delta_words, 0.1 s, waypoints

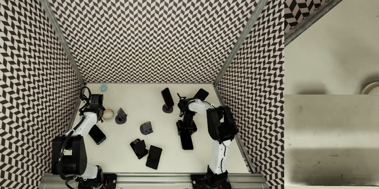R 281 885 385, 0 94 -35, 100 0 -1, 71. L -329 765 480, -52 70 49, 70 2 71, 93. Camera 905, 0 78 63, 100 0 0

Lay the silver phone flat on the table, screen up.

R left 1 down 4 away 3 tipaway 0 open 23 L right 2 down 4 away 2 tipnear 1 tipright 2 open 1
